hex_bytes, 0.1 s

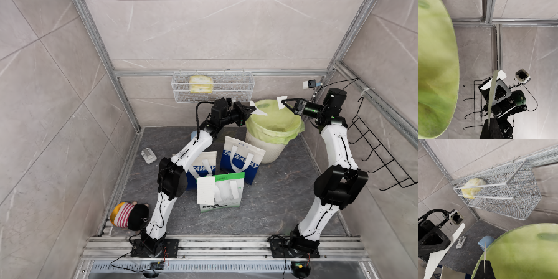R 342 477 633, -80 8 59, 55 48 68, 0. L 198 500 611, 91 -3 41, -4 -100 0, 0. Camera 887, 0 76 65, 100 1 0

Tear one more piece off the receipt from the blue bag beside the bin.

7F77F780C800800800FFF8018027FA800800800FFF
